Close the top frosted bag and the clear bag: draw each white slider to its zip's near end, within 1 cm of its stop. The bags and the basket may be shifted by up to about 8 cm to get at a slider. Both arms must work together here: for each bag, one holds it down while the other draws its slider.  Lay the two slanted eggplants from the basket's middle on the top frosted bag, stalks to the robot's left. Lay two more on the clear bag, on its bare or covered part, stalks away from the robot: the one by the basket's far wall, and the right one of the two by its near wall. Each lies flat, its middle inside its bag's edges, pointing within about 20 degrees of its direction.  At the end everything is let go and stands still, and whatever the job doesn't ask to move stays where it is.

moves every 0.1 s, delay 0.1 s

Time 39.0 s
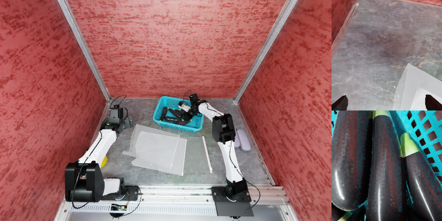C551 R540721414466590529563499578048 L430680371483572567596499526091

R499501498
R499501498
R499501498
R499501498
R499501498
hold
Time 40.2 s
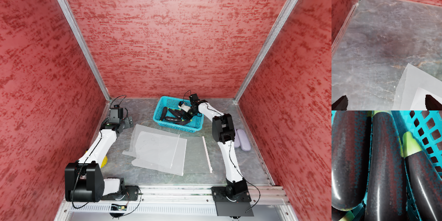C551 R539721413466590527562500578038 L430680371483572567596499526091

R500500500500500500464
R501500501500500500465
R500499501500500500464
R500486502503500501490
R499472503506500502490
R499449506510500503490
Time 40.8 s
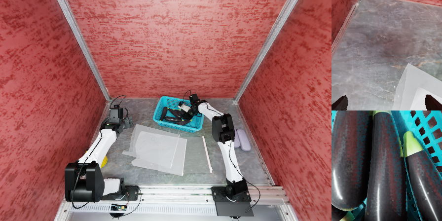C551 R539721413466590527562500578036 L430680371483572567596499526091

R498426508515500504490
R498429509514500504490
R494420502515499504490
R490421494514498504490
R483424476510494503490
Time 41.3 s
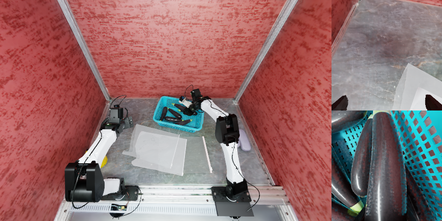C551 R539705415463586536562494578036 L430680371483572567596499526091

R476426462507490502490
R469432449504487501490
R467441442502485500490
R472458443501487500490
R478470448501489500490
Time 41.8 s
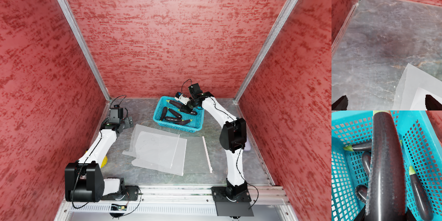C551 R528682401457583536552491585036 L430680371483572567596499526091

R482478453501490500490
R488481468502493500490
R486482469503493500490
R484483466504493501490
R481485459504492501490
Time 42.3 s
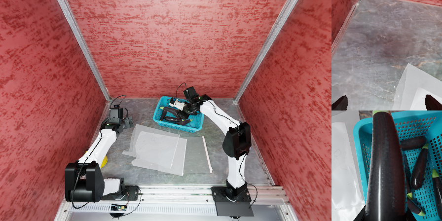C551 R520680385454585528542493590036 L430680371483572567596499526091

R483482469505493502490
R483485474506494503490
R483490475506494503490
R483498469505493502490
R484493476506494503490
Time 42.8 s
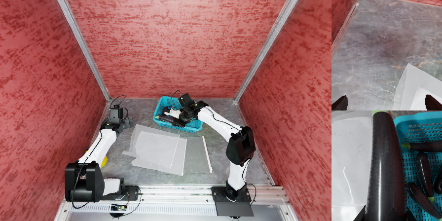C551 R513682371453586520532495595036 L430680371483572567596499526091

R483495478507494504490
R484499481507495504490
R483505477506494504490
R485501483506496504490
R484501482507495504490
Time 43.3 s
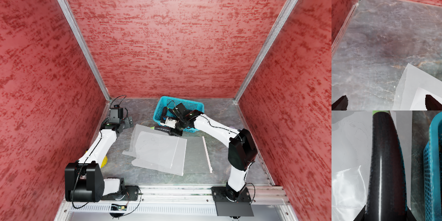C551 R507690358452587514522497598036 L430680371483572567596499526091

R483501482507495505490
R481504478507494505490
R483500484506496505490
R483501484506496505490
R482503485507496505490
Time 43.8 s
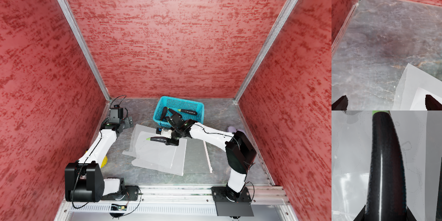C551 R501698347452587508512497599036 L430680371483572567596499526091

R481510479506495505490
R484505483506496504490
R486509488504497503490
R489514493503499502490
R492521493502499500490
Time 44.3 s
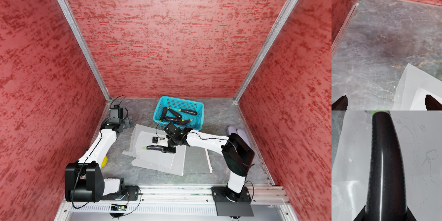C551 R496705338450586505504496600036 L430680371483572567596499526091

R495526492500499498490
R496517494
R497512499502501499490
R499509502502502499490
R500511502501502499490
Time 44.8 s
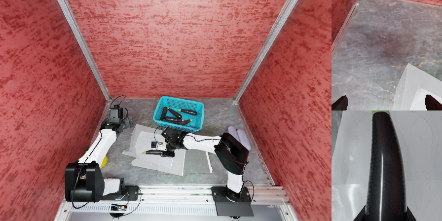C551 R495713335453588501501499600036 L430680371483572567596499526091

R501511502501502498490
R501510502
R501508502501501499490
R501508501501501499490
R501509501501501498490
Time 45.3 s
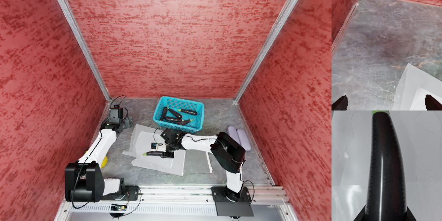C551 R495717335455589500502501600036 L430680371483572567596499526091

R501506501
R500503502
R499499502
R499499503
R499499503
R499499503
R499499502
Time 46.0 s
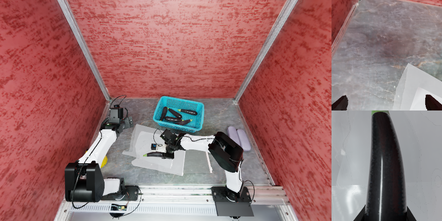C551 R495720334457590499502502600036 L430680371483572567596499526091

R500499501
hold
R501498501
R501498501
R501498500
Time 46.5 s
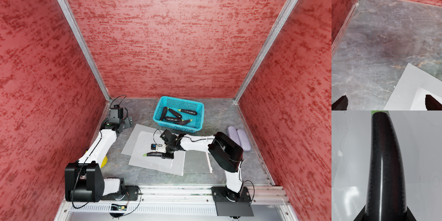C551 R495720335457590501503500600036 L430680371483572567596499526091

R501498500
R501498500
R500499500500500500531
R500501501500500500531
R500501501500500500527
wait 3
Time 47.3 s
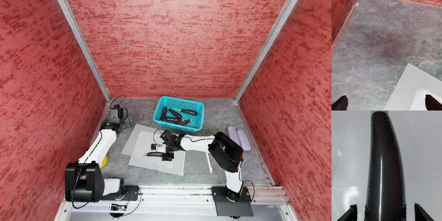C551 R495720335457590501503500600065 L430680371483572567596499526091

R498488501502500503500
R496476502504500505500
R494454504507500510500
R491434507510500514500
R493427515511501516500
R496429521511501515500
R502448530506505509500
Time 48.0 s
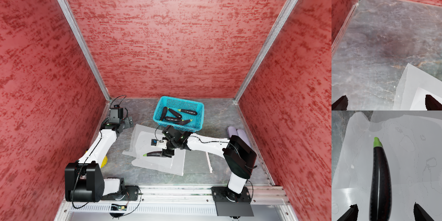C551 R493701337445583511504490599065 L430680371483572567596499526091

R505460538502507505500
R507467540500509503500
R505479526499506501500
R506487525497506500500
R507491528495507499500
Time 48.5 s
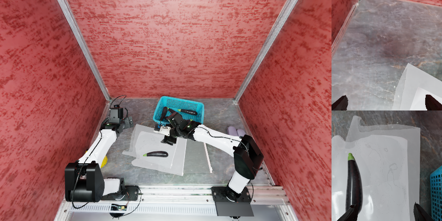C551 R496686351441577522516485598065 L430680371483572567596499526091

R509488537495509499500
R507489529496508500500
R507489527496508500489
R507490528495508500489
R508487537495510500494
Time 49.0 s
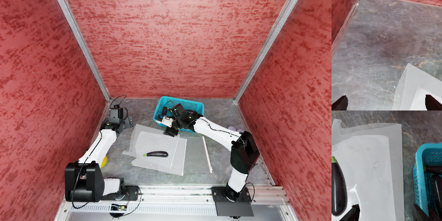C551 R500682363444579526526487596058 L430680371483572567596499526091

R508491530496508500500
R510494530496508500500
R510497530496509499500
R510496539496511500500
R509497531497509500500
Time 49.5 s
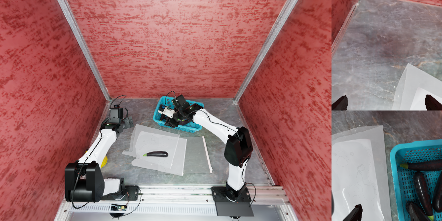C551 R503678376447579530537490592055 L430680371483572567596499526091

R511500532497509499500
R511503534496509499500
R511503542496511499500
R511505532496509499500
R512512530496510499500
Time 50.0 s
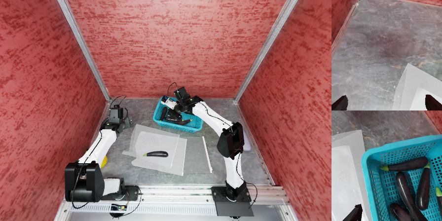C551 R507676390450579535548492587055 L430680371483572567596499526091

R511517530496510499500
R511520538497512500500
R510517531497509500500
R512522528497510499500
R509525528498510500500
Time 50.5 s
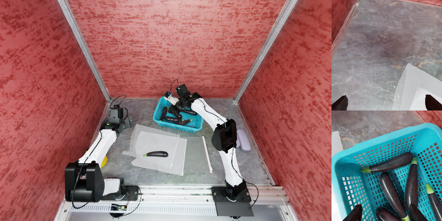C551 R511682401455581538559495581055 L430680371483572567596499526091

R508530532498512500500
R506524527499509500500
R507524530500509501500
R507520530501508501500
R506519533502508502500
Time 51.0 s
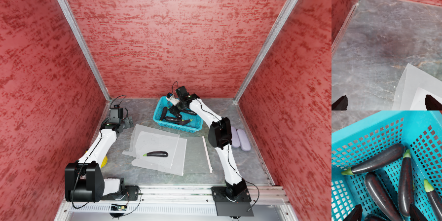C551 R514693409461584538567497574055 L430680371483572567596499526091

R506520530502508501500
R505516522501506501500
R503513519502504501500
R502509518502502501500
R502508518503501501500
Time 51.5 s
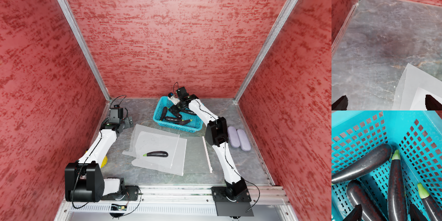C551 R516700415464584541572498570055 L430680371483572567596499526091

R503509517
R504511513
R503510514
R502510513
R502510512
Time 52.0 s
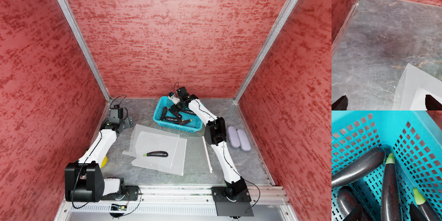C551 R517702419463583542573497569055 L430680371483572567596499526091

R502509509
R502508507
R501506505
R502505504
R502505504
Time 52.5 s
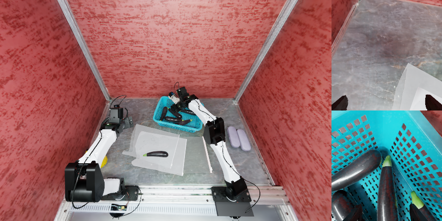C551 R517703421463582543573497568055 L430680371483572567596499526091

R501505504
R501505503
R501505501
R500503499
hold
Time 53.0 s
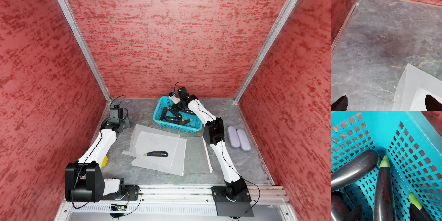C551 R517704422464583543573496568055 L430680371483572567596499526091

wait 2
R500509498498501500500
R501518498497502500500
R502528497496502499500
R502534496495502499500
R501531497495502499500
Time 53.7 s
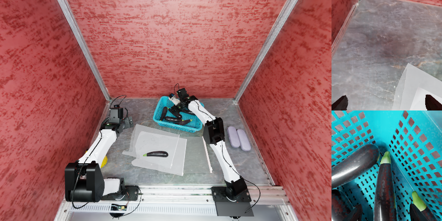C551 R518709421464584541573497569055 L430680371483572567596499526091

R500527499496502500500
R500518500
R499513501498502500500
R499510501
R499512501
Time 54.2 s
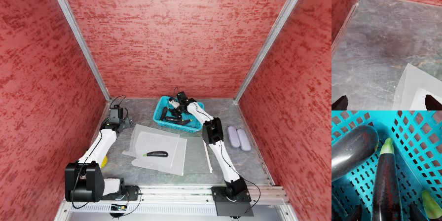C551 R518717420466587537573499569055 L430680371483572567596499526091

R500512500498502500500
R500512500
R500514499
R500510499
R500508499
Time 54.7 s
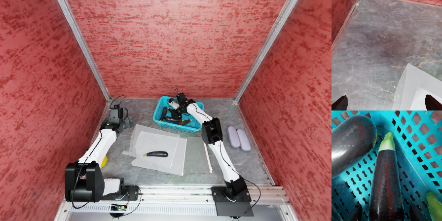C551 R519720420466587536573500569055 L430680371483572567596499526091

R500507498
R500505497
R500505497
R500504497
R500504497
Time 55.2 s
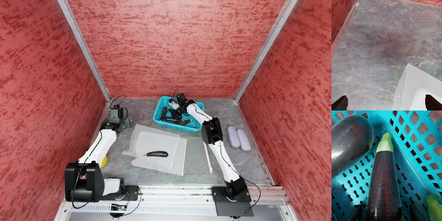C551 R519721420466587537573500568055 L430680371483572567596499526091

R501504497
R501503497
R501503497
R502502496
R502502496497499498500
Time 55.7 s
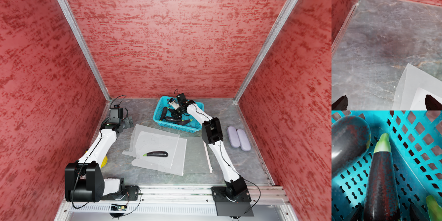C551 R519721421466586537574500567055 L430680371483572567596499526091

R502502496
R502502497
R500503500
R499502502
R499502503
